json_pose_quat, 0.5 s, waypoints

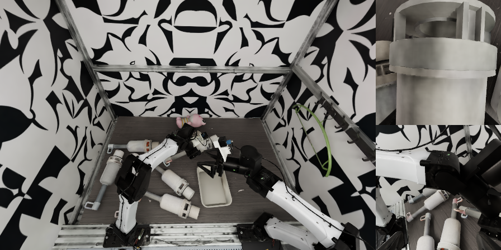R 233 -32 305, 37 91 -20, 84 -42 -34, 79. L 401 -24 118, 33 -50 -80, -91 -39 -13, 72. Camera -91 66 900, 65 -5 -76, -3 -100 4
{"right": {"position": [0.233, -0.032, 0.305], "rotation": [0.440, -0.710, -0.312, -0.452], "gripper": 0.079}, "left": {"position": [0.401, -0.024, 0.118], "rotation": [0.118, 0.783, -0.538, 0.290], "gripper": 0.072}}

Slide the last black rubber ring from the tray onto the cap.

{"right": {"rotation": [0.438, -0.710, -0.313, -0.455], "gripper": 0.080}, "left": {"position": [0.420, -0.067, 0.080], "rotation": [0.090, 0.846, -0.469, 0.237], "gripper": 0.057}}
